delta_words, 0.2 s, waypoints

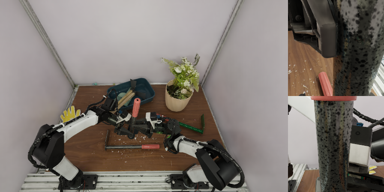R -55 616 337, -98 -18 7, 7 2 100, 22. L -69 686 343, 90 28 -35, -33 -10 -94, 56. Camera 883, -1 76 65, 100 1 0

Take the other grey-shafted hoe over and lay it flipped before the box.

R down 3 away 1 tipaway 0 close 22 L right 1 up 6 near 2 tipaway 1 tipright 2 open 1
